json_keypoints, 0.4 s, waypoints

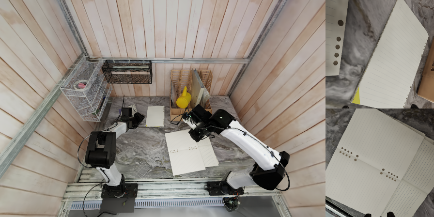R 224 -114 244, 27 15 -95, 61 -79 5, 16. L 440 211 81, 61 -40 -69, 37 -63 69, 55. Camera -113 68 884, 63 -2 -77, -2 -100 1
{"right": {"points": [191.7, -131.6, 357.9, 212.5, -99.4, 242.8, 234.8, -128.2, 244.5]}, "left": {"points": [366.6, 259.0, 163.6, 453.7, 188.1, 107.1, 426.2, 234.8, 55.6]}}

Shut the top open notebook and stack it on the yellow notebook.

{"right": {"points": [279.1, -89.3, 283.6, 267.2, -69.0, 164.6, 301.8, -77.4, 165.0]}, "left": {"points": [305.3, 215.4, 199.2, 354.4, 138.1, 113.1, 365.6, 208.6, 89.1]}}
